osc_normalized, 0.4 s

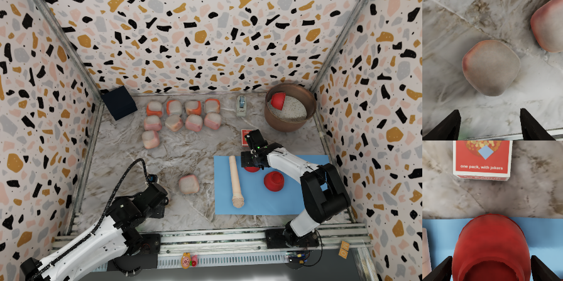R 323 -192 40, 32 -1 -95, -2 -100 0, 81. L 134 223 91, 38 -5 -93, -13 -99 0, 62. Camera -89 21 978, 49 -3 -87, -4 -100 1

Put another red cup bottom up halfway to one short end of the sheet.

[-0.021, -0.041, 0.311, -0.006, 0.007, -0.011, -0.64, 0.000, 0.000, 0.000, 0.000, 0.000, 0.000, -0.29]
